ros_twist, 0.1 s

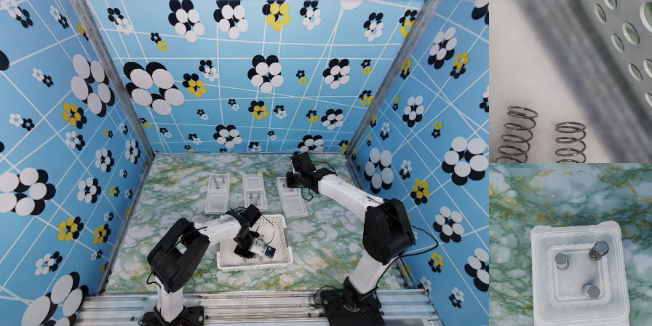R 449 -199 143, 60 -4 -80, -6 -100 0, 25. L 188 11 20, -22 -34 -91, -84 54 0, 15. Camera -74 84 878, 66 -7 -75, -10 -99 1

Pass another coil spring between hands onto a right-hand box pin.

right_twist: {linear: {x: 0.000, y: 0.000, z: 0.000}, angular: {x: 0.00, y: 0.00, z: 0.00}}
right_gripper: {position: 0.026}
left_twist: {linear: {x: 0.020, y: -0.017, z: 0.072}, angular: {x: -0.19, y: -0.18, z: 0.01}}
left_gripper: {position: 0.000}
